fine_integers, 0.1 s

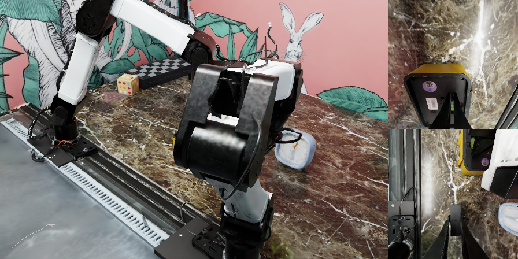R 147 -191 108, 8 41 -91, 100 1 10, 19. L 207 -28 54, 0 -6 -100, -100 -2 0, 5. Camera -406 -567 579, 62 59 -51, 69 -73 0
14653,-19065,10772,-19872,-20577,-5271,1896,20687,-2800,5447,22111,-21685,590,481

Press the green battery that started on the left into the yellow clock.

14652,-19073,10766,-19871,-20567,-5274,1720,20689,-2592,6637,22114,-21682,589,1578
